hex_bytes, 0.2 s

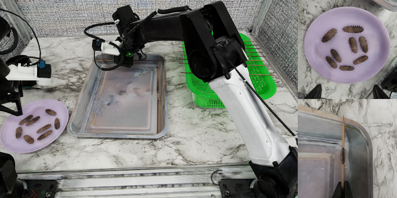R -140 452 607, -53 76 39, 2 -44 90, 2. L -362 372 325, 0 100 -1, 40 -1 -92, 67. Camera 500, -2 75 66, 100 2 0

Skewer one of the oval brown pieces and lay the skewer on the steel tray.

7FB7FE8118038047F2FFF8017FC801800800800407
